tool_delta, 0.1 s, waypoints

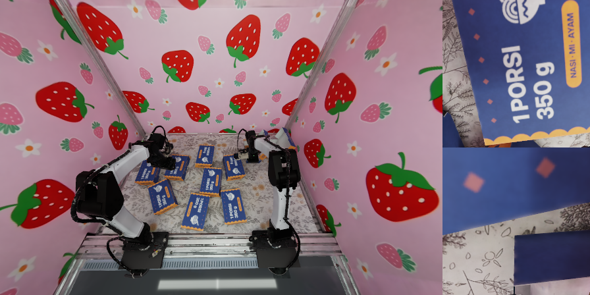R 200 752 511, 9 98 17, 1 -17 99, 2. L -316 682 419, 5 98 20, 98 0 -22, 73. Camera 800, 0 77 64, 100 0 0

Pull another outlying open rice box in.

R493439488504498512498 L500501500500500499501
